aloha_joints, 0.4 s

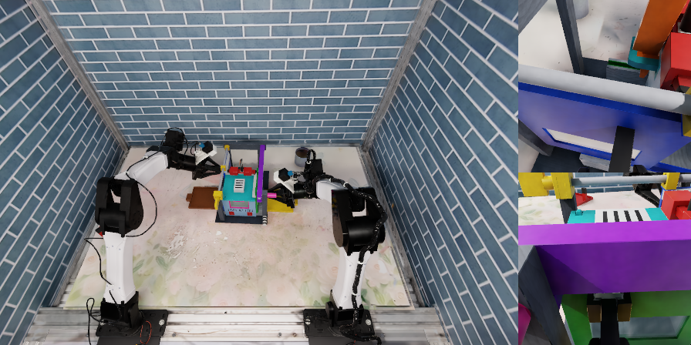R joints 6 114 69 -16 -74 -59, 386 -110 123, 6 97 -24, 100 -6 -2, 12. L joints -9 133 110 -38 55 56, 504 91 126, 15 -85 -50, -98 -18 1, 28. Camera -120 -86 875, 63 1 -78, 0 -100 -2
[-0.150, 2.314, 1.915, -0.670, 0.964, 0.971, 0.29, 0.099, 1.985, 1.200, -0.275, -1.287, -1.033, 0.12]

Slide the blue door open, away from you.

[-0.150, 2.312, 1.920, -0.673, 0.972, 0.970, 0.31, 0.093, 2.015, 1.249, -0.317, -1.291, -1.053, 0.13]
